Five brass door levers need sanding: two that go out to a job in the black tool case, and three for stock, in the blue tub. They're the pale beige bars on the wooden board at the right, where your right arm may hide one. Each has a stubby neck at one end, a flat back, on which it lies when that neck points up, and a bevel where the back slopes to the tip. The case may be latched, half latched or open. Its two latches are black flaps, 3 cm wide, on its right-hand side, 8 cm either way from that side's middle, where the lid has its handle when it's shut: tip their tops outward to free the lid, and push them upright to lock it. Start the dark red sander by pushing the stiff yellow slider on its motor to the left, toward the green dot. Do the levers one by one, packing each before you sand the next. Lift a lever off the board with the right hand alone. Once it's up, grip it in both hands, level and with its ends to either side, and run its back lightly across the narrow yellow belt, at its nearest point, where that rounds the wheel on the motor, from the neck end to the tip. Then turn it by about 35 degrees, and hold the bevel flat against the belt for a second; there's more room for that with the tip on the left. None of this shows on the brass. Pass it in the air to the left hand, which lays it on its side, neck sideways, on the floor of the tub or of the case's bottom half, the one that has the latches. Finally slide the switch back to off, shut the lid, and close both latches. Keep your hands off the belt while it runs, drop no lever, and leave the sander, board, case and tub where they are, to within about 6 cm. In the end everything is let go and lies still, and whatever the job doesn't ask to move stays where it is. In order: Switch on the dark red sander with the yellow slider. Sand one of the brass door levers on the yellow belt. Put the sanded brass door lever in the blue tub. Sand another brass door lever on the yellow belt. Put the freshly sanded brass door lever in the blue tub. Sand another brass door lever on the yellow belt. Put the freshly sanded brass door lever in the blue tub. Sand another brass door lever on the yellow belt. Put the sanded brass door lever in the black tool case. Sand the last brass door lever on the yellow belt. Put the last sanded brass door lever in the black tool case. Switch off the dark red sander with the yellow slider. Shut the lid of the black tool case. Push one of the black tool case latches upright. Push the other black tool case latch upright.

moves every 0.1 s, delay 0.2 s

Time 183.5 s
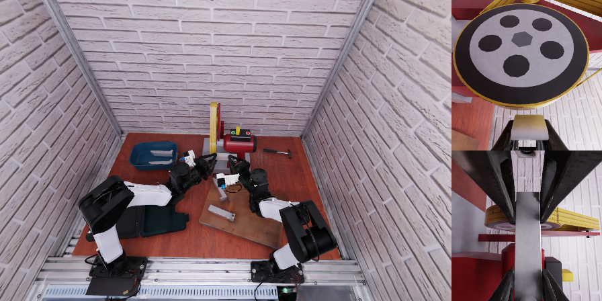C550 R514666382450503586496400502027 L501669384565501576500400501027

R502500488499521502490 L501498493503519500500
R501501490498520502490 L501498493503520500500
R501501491498520502490 L501499495503519500500
R500501492499519502490 L501499496503519500500
R501501495499519502490 L502499499503518500500
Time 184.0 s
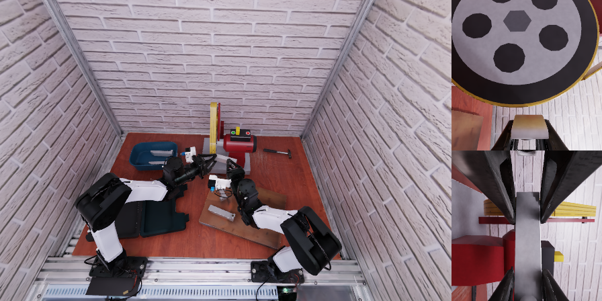C550 R513665376475503597497400502027 L501669382582499557499400500027

R500502498499518502490 L501499501503516500500
R498502498499517502490 L500500501502515500500
R500502499499514501490 L501500500502512500500
R501502499499513501490 L502500500502511500500
R501502499499513501490 L502500501502511499500
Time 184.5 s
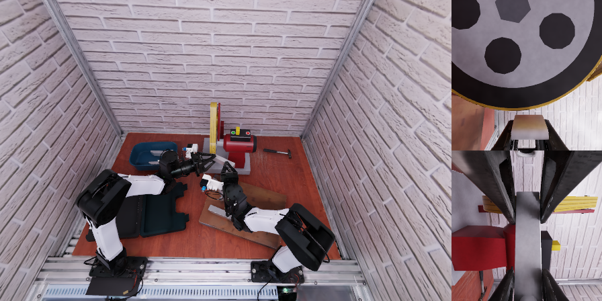C550 R511665373493502600498400502027 L500668381592499540499400500027

R501502500499511501490 L501500501502508499500
R502502501499508501490 L501501501502506499500
R503502501499505501490 L502500501502503499500
R504502502499504501490 L502500501502502499500
R503502503499504501490 L502500502502502499500
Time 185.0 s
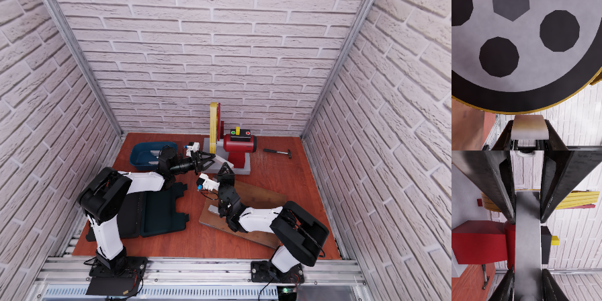C550 R510665372502502600498400503027 L500668381595499531499400500027

R503502503499504501490 L502500502
R502502502499504501490 L501500502
R502501502
R502501501
R502500501
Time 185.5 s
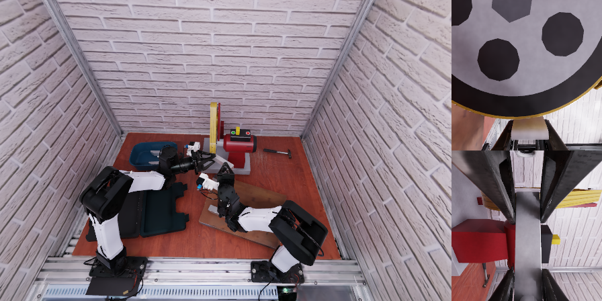C550 R510665372504503600498400503027 L500669381596499529499400500027

hold
hold
hold
hold
hold
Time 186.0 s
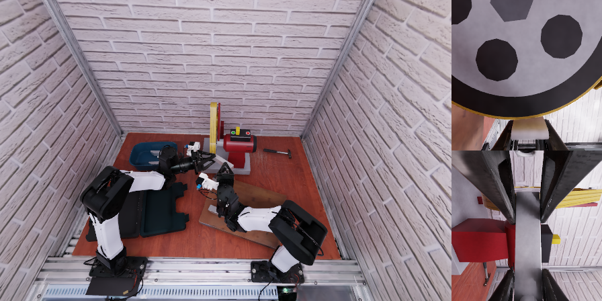C550 R510665372505503600498400503027 L500669381596498529498400500027

hold
hold
hold
hold
hold
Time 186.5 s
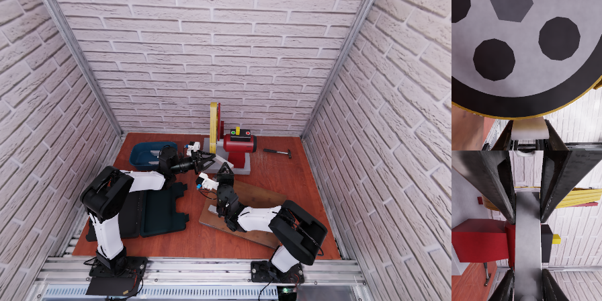C550 R510665372505503600499400503027 L500669382596498529498400499027

hold
hold
hold
hold
hold
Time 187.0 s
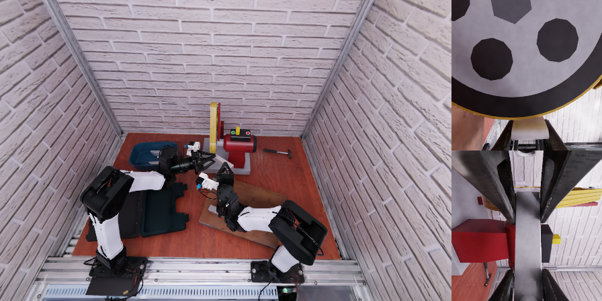C550 R510665372505503600499400503027 L500668382596498529498400499027

hold
hold
hold
hold
hold
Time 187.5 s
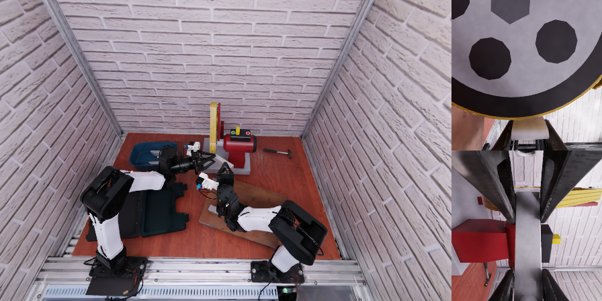C550 R510665372505503600499400503027 L500668382596498529498400499027

hold
hold
hold
hold
hold
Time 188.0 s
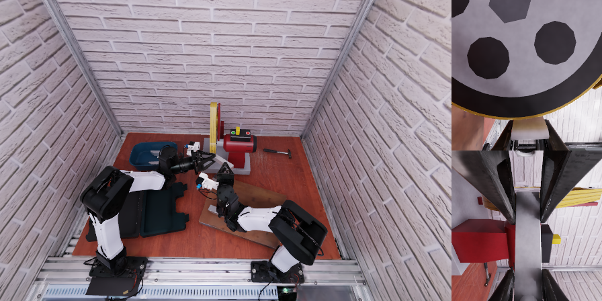C550 R510665372505503600499400503027 L500668382596498529498400499027

hold
hold
hold
hold
hold
